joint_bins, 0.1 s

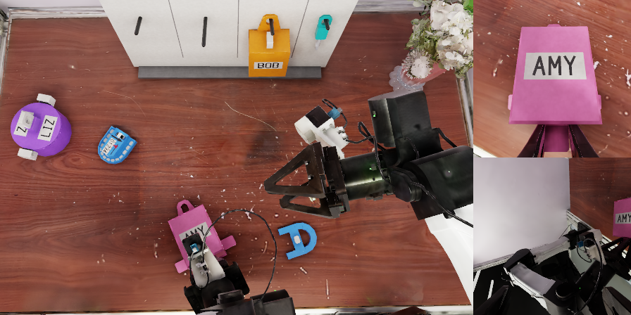R joints 18 85 83 -64 -71 35, 242 -68 313, -13 95 -30, -14 -31 -94, 90. L joints -80 102 67 -64 -32 -108, 137 50 71, 48 22 -85, 43 -91 0, 24. Camera 159 2 859, 24 -1 -97, -2 -100 1

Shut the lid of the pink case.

128 128 128 128 128 128 240 128 129 128 128 128 128 59
